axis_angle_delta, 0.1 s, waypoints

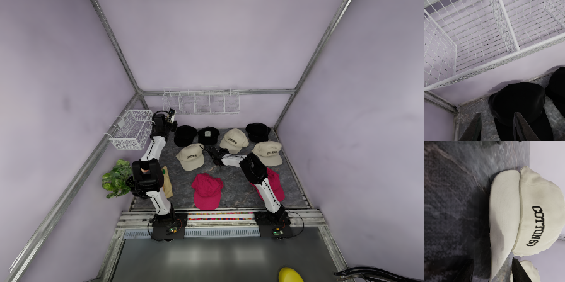R 472 -62 28, 77 -42 -49, 40 -29 87, 42. L 573 328 274, 93 -9 -35, -21 -93 -31, 31. Camera -104 60 872, 63 -1 -77, -2 -100 0

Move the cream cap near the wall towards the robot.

right position: -0.1 0.0 -1.4; rotation: 0.20 0.88 0.43 1.8; gripper: 4.1
left position: 0.0 0.0 -0.1; rotation: 0.45 -0.87 -0.21 0.1; gripper: 3.1
